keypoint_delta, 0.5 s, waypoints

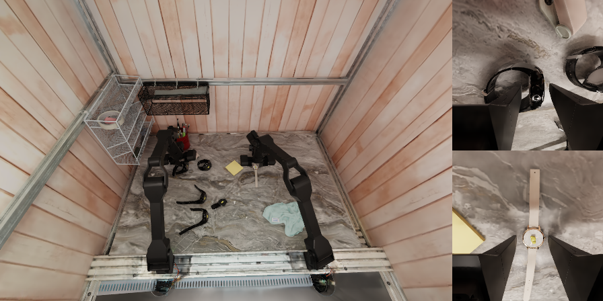R 166 875 588, -1 99 11, 100 1 3, 44. L -235 848 582, 24 97 1, 97 -24 1, 36. Camera 892, 0 78 63, 100 0 0

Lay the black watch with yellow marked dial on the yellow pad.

R540440480472500500528500500 L540460446507499488493501528
